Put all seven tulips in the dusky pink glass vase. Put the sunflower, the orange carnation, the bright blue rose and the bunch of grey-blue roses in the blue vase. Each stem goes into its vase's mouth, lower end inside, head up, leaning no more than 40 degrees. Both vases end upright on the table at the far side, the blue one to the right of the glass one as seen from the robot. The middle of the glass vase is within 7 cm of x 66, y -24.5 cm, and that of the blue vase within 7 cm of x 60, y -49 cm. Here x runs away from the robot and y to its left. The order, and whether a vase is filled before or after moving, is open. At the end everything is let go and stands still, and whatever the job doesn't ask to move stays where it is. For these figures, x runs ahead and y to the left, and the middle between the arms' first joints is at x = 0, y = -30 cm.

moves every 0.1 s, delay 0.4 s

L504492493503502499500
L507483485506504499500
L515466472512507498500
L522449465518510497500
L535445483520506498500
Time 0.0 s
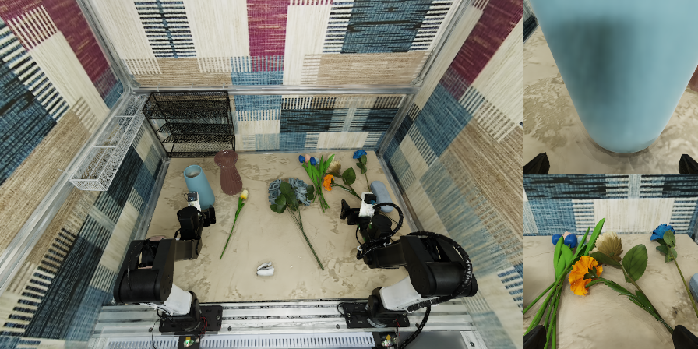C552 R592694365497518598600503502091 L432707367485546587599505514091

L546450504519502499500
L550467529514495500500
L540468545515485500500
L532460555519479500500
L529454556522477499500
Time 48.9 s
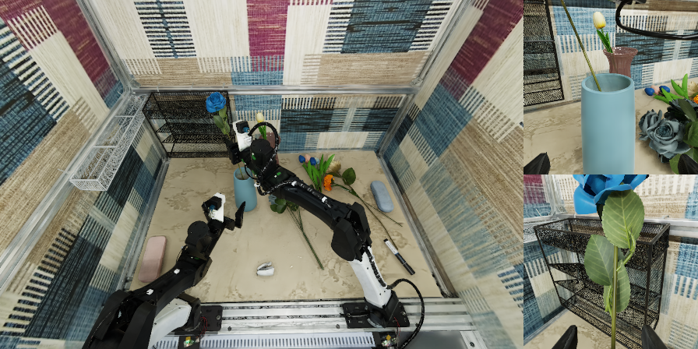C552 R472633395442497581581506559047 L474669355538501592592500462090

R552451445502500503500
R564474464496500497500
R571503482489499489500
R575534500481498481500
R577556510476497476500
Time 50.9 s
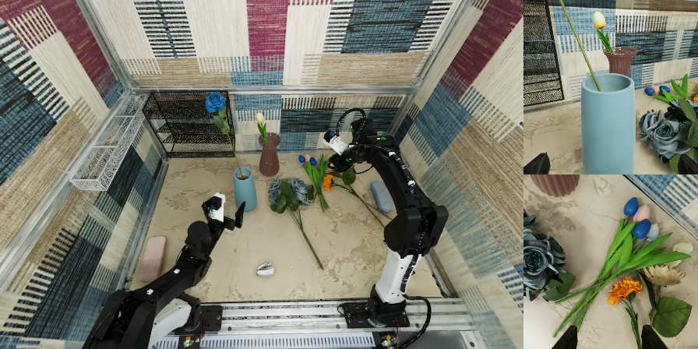C552 R576671393477587543575487565047 L474669355538501592592500462090

R516515471483496493500
R506507473487498497500
R503505476489499499500
R501505478490499500500
R501504479490499501500
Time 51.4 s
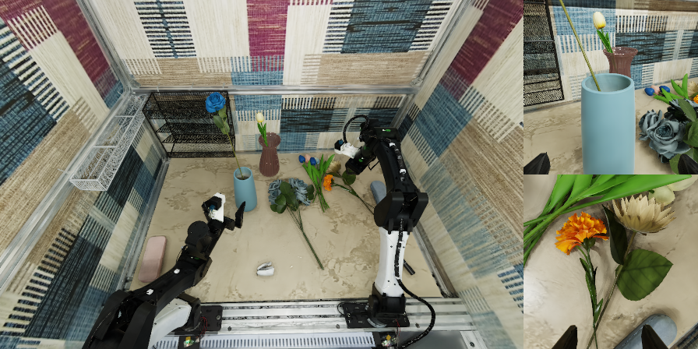C552 R595684396494597525569486571047 L474669355538501592592500462090

R501504481491500501500
R501503485493500501500
R501504489495501501500
R500503493496501501500
R500503496
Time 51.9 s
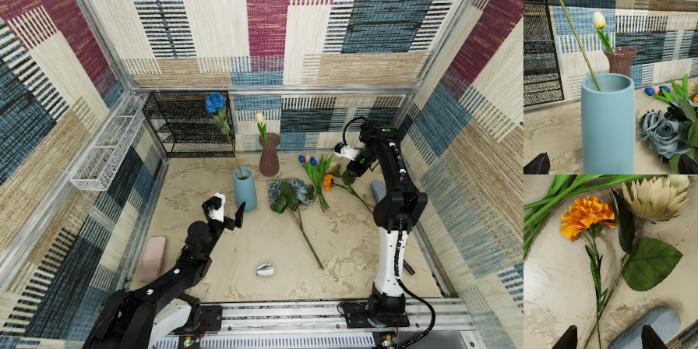C552 R595684393496598520567488573047 L474669355538501592592500462090

R499502498
R499502501
R499501503
R499501503
R499501502
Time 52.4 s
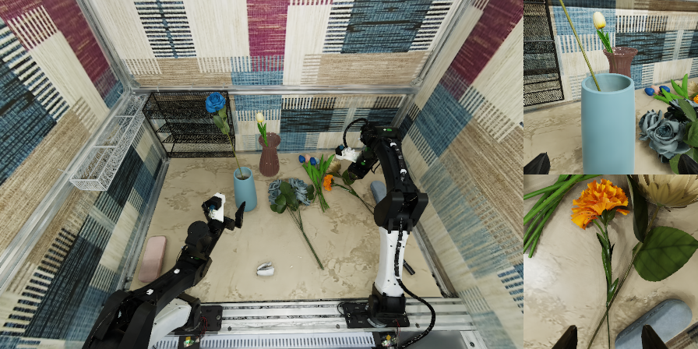C552 R596685389496599514568493573047 L474669355538501592592500462090

hold
hold
hold
R497514504498499500476
R495527507496497500477
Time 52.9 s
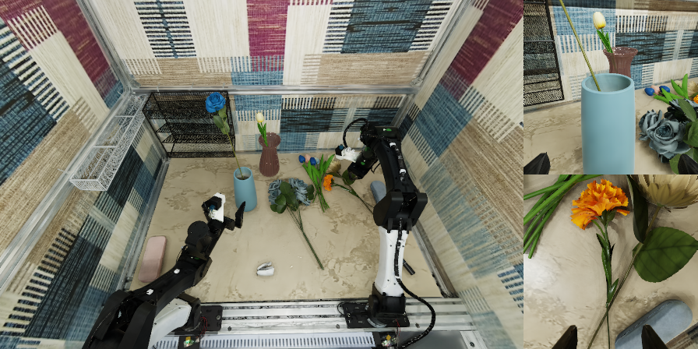C552 R596685389496599514568493573047 L474669355538501592592500462090

R492550512493495500487
R488567517491493499500
R489567515494494499500
R489560511497494499500
R492536508501495499500
R495518511505496499500
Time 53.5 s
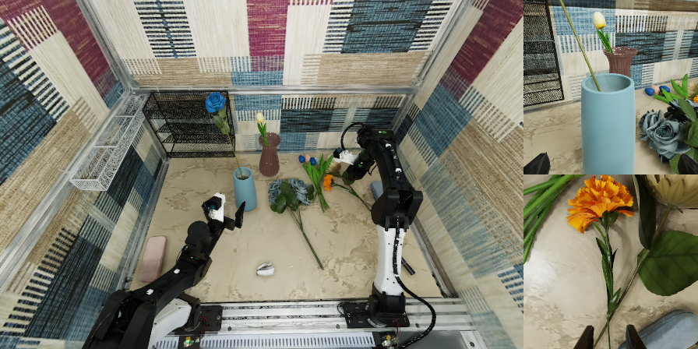C552 R596694391495600508567497574024 L474669355538501592592500462090

R496509511506497499500
R496510506503497499500
R496504504503497499500
R496498504503497499500
R496498502502497499500
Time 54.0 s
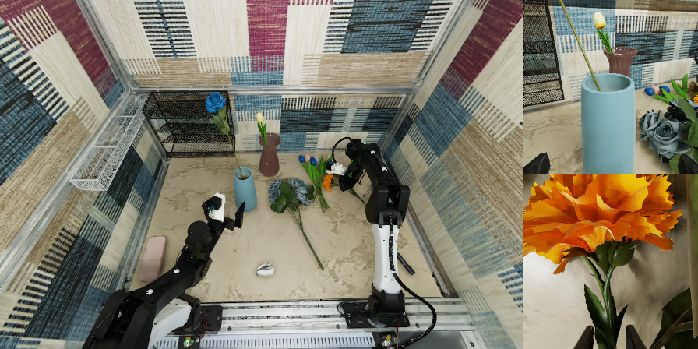C552 R594715393494600501565503576024 L474669355538501592592500462090

R496496501502497499500
R496496500501497499500
R496496500501497499500
R496495500501497499500
R497495500
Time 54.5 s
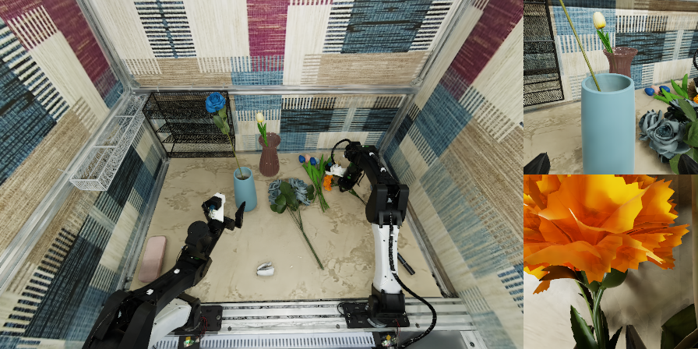C552 R594717394494600503565502576024 L474669355538501592592500462090

R499495500
R501495500
R502495500
R502495500
R502495501
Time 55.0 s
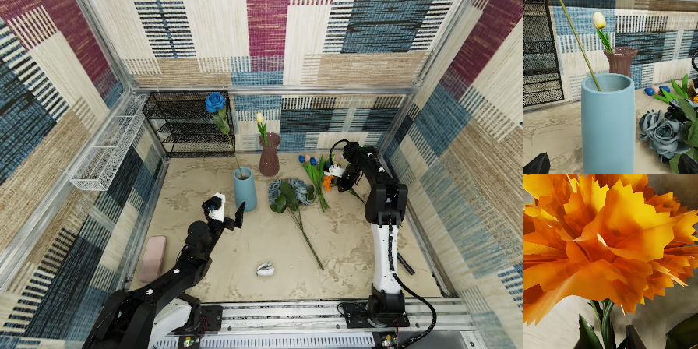C552 R592717394494600503563502577024 L474669355538501592592500462090

R501495501
R501496501
R501498501
hold
hold
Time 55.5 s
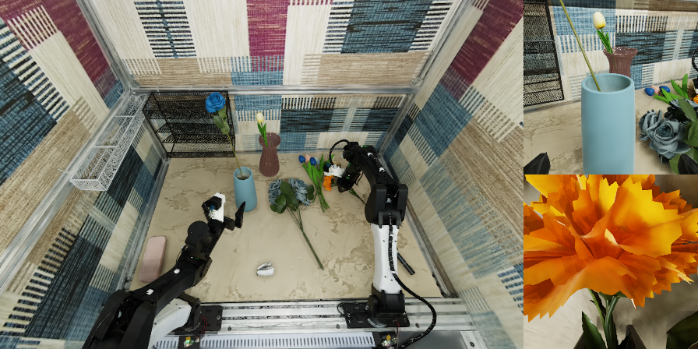C552 R592717394495600503563501578024 L474669355538501592592500462090

hold
R500499500500500500475
R500499500500500500475
R500499500500500500491
R500499500
R499484501504500505500
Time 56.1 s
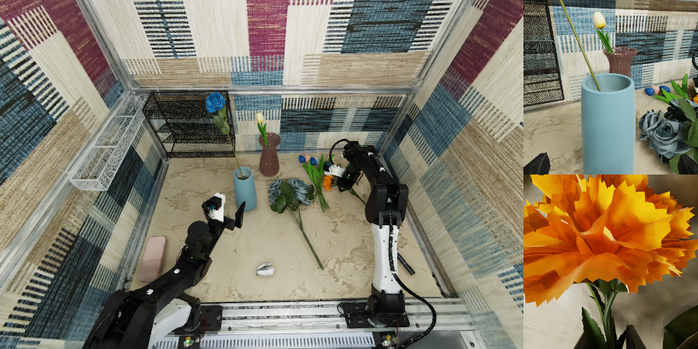C552 R593716394495600503563501578016 L474669355538501592592500462090

R499469501507500509500
R491443497512501515500
R486424494516501520500
R475417487517502521500
R464418485516503521500
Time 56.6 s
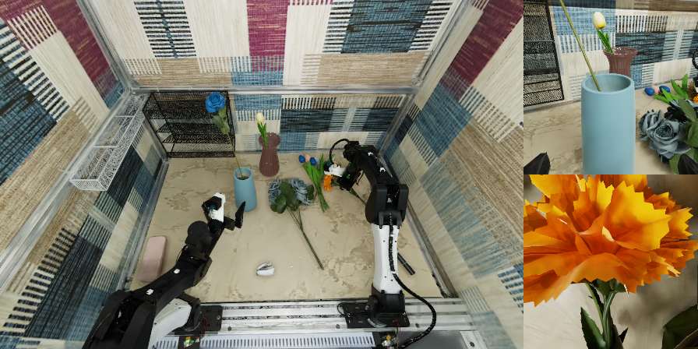C552 R592715394494600504563500578000 L474669355538501592592500462090

R457425482514503521500
R454430483511504521500
R451433481510504521500
R452432481509505521500
R453428480510505522500
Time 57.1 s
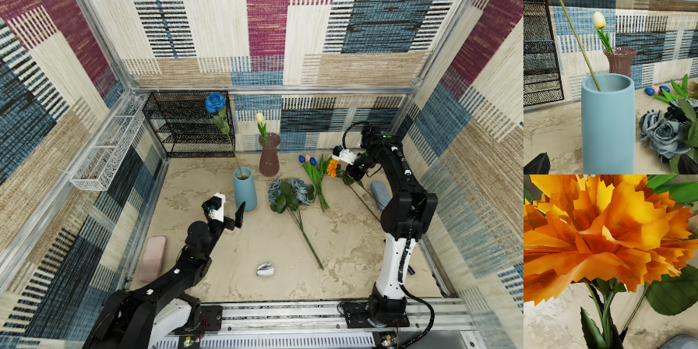C552 R588683389478594526565495576000 L474669355538501592592500462090

R454424480511506522500
R452422481512506523500
R450422481513506524500
R448423482514506525500
R447423485516506525500
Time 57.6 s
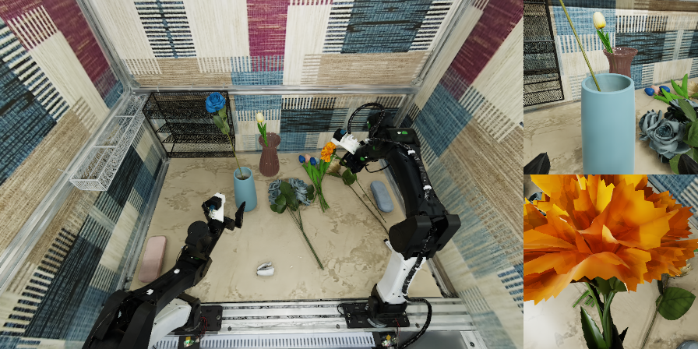C552 R572654381462582542569495572000 L474669355538501592592500462090

R444422488518507527500
R444421490520509527500
R444421491521510528500
R445423493521512529500
R445424496521513530500
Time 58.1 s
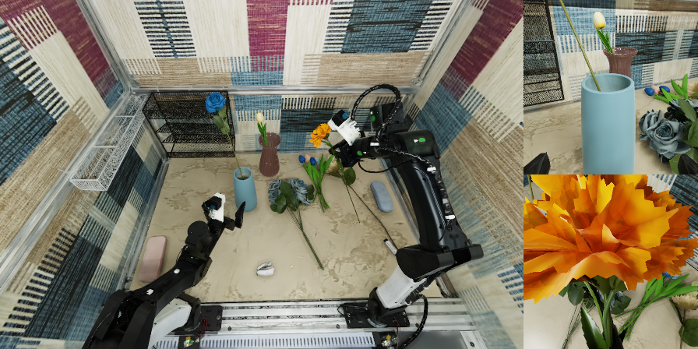C552 R552626369447563557573500568000 L474669355538501592592500462090

R446424499522514530500
R446427508522514530500
R446429515522515530500
R450447537519513526500
R453466552516512522500
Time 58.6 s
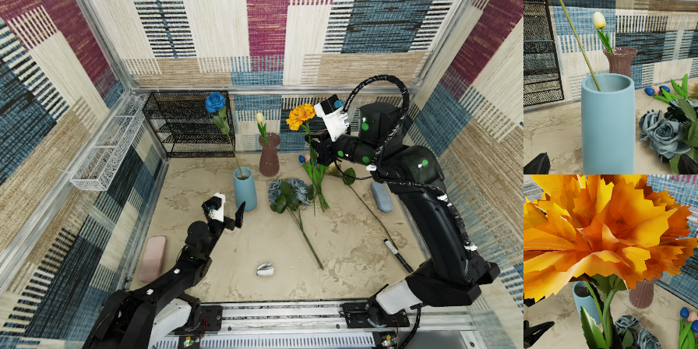C552 R527601357436533570575505566000 L474669355538501592592500462090

R465482554512509517500
R472487547510506514500
R486482529508504513500
R496475516508503512500
R500475509507502511500
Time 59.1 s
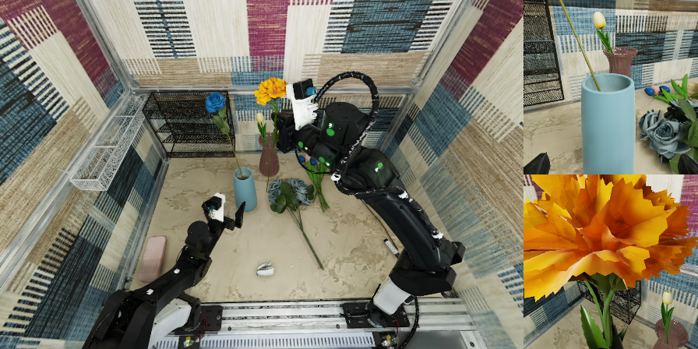C552 R506587362439504579579509561000 L474669355538501592592500462090

R500479508507502510500
R498485509505502509500
R497489510504502508500
R497492509504501507500
R497494508503501505500
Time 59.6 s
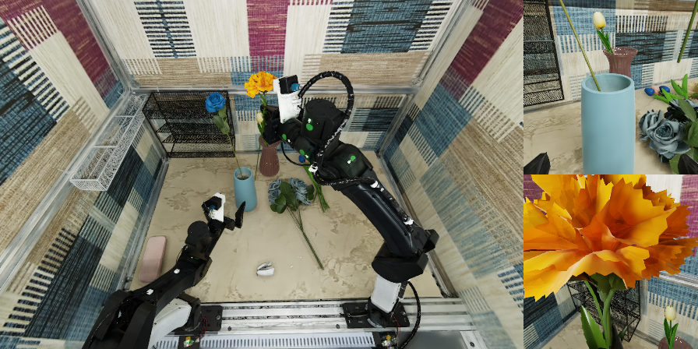C552 R501586369441499581580510559000 L474669355538501592592500462090

R498495504503500504500
R498496501
R499498500
hold
hold
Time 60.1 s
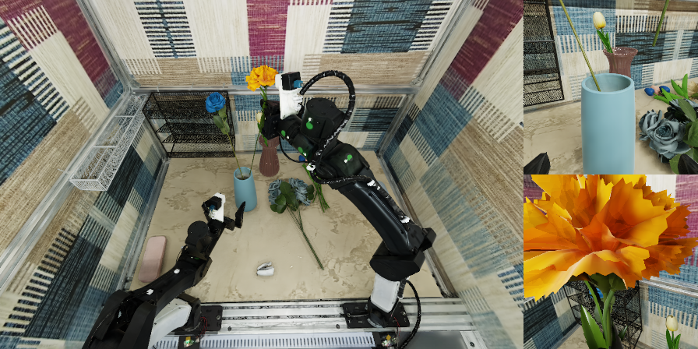C552 R500584371443493582581513558000 L474669355538501592592500462090

R500503500
R500502499
hold
hold
hold
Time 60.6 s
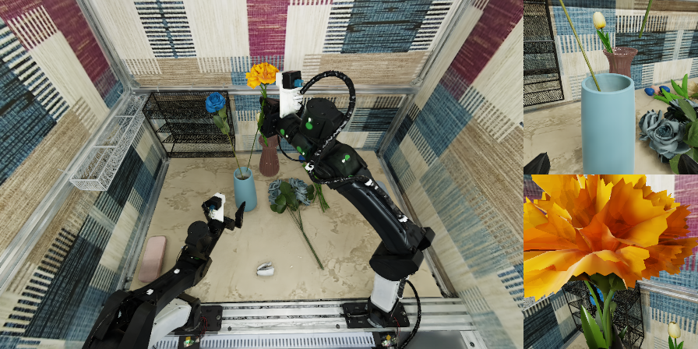C552 R500583372443490582580514558000 L474669355538501592592500462090

R497505504
R493510508500500499500
R486518516501501498500
R480524523
R476531527501500497500
R475534527499500495500
R476534524498499493500
R477532519498498493500
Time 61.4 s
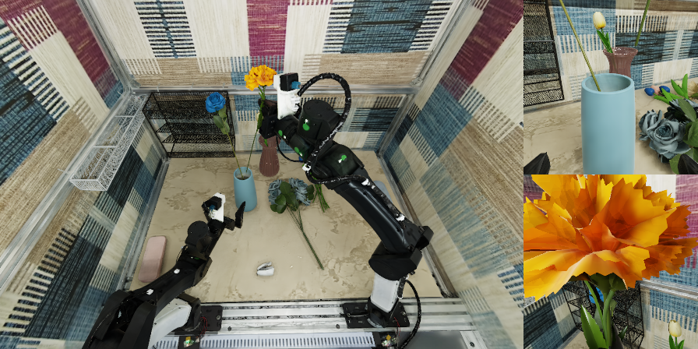C552 R498585374443490582581513558000 L474669355538501592592500462090

R478535509500498492500
R479542501502498491500
R477549496503498490500
R478545492505499491500
R480527487508498493500
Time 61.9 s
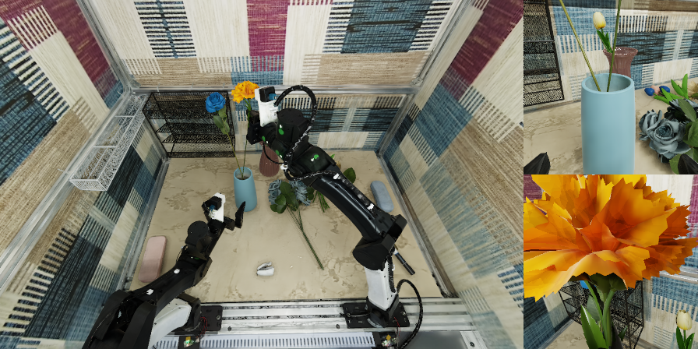C552 R489603384443499582582510556000 L474669355538501592592500462090

R482516487510499495500
R484515490510499494500
R483521492509500493500
R485524494507500494500
R487528496505500495500
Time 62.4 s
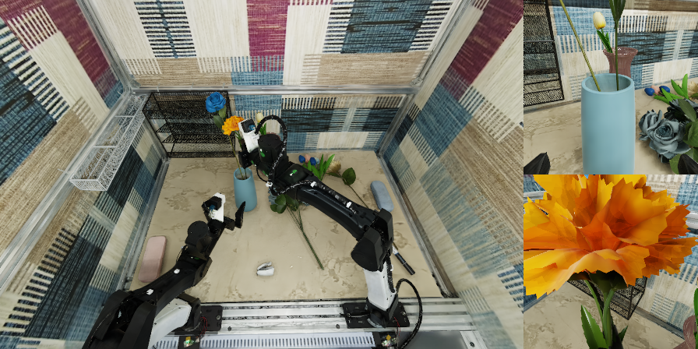C552 R481631385443514581581498558000 L474669355538501592592500462090

R489526498504500497500
R492522499503500498500
R493511499503499499500
R493502498503499500500
R493498497503499501500
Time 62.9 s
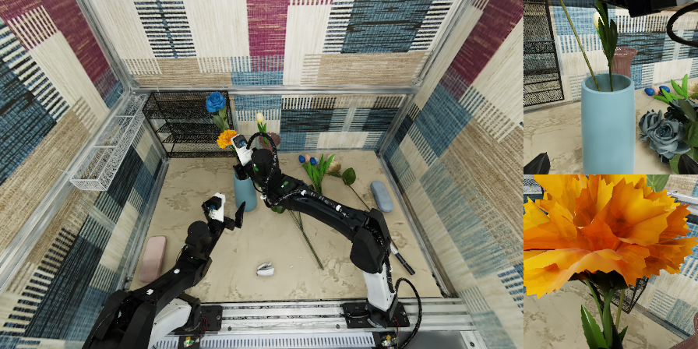C552 R477643383444514581580487558000 L474669355538501592592500462090

R493500497
R493501497
R493502497
R494503497
R496503498
